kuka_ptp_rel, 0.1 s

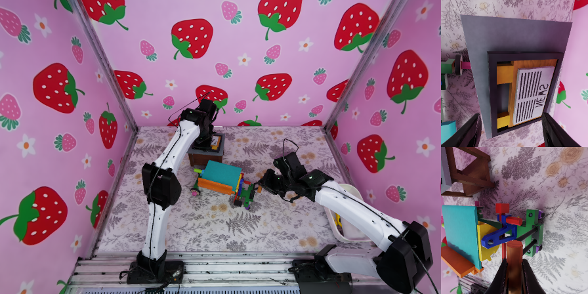R joints 33 73 57 -38 -8 56, 278 -101 170, 43 45 -78, -24 -78 -58, 15. L joints -23 127 134 -75 -6 -104, 474 127 196, 36 -4 -93, 92 -11 37, 66. Camera -122 61 885, 64 0 -77, -1 -100 -1

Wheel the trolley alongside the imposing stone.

R: PTP_REL {A1 0.10, A2 0.54, A3 0.42, A4 0.27, A5 -0.14, A6 0.07}
R: GRIP(0.0)
L: GRIP(66.1)
